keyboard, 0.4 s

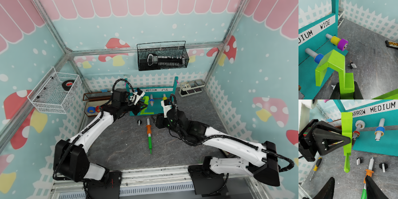R 30 575 353, -60 45 66, 79 47 39, 47. L -37 591 443, 79 46 41, 53 -16 -83, 16. Camera 852, -1 77 64, 100 1 0

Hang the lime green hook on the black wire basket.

R> a5 w5 L> s1 x16
